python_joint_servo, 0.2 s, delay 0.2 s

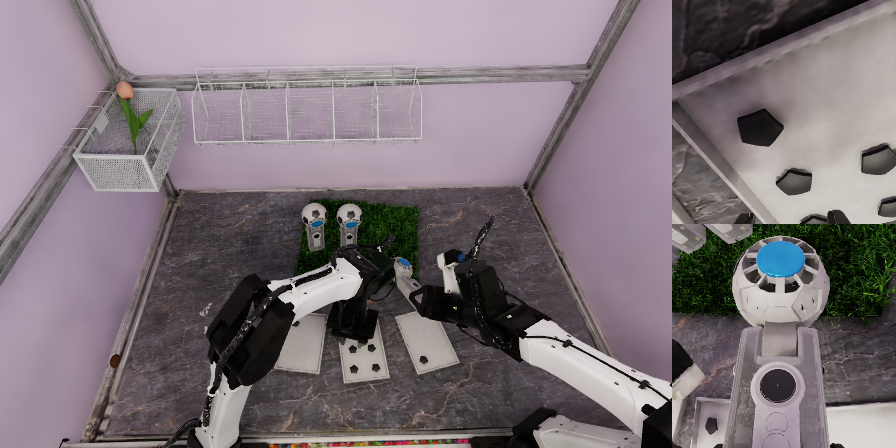R joints 28 67 37 -12 -9 34, 291 -129 119, 58 47 -67, 11 -85 -51, 47. L joints -48 117 88 -67 6 -30, 229 29 41, -17 1 -99, -28 -96 4, 33. Camera -120 67 878, 64 -1 -77, -2 -100 -1
right.servo_j([0.481, 1.176, 0.640, -0.207, -0.153, 0.598])
right.gripper.move(0.047)
left.servo_j([-0.832, 2.041, 1.535, -1.177, 0.110, -0.531])
left.gripper.move(0.033)

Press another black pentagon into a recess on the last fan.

right.servo_j([0.492, 1.165, 0.620, -0.178, -0.107, 0.629])
right.gripper.move(0.001)
left.servo_j([-0.847, 2.077, 1.533, -1.158, 0.100, -0.532])
left.gripper.move(0.032)
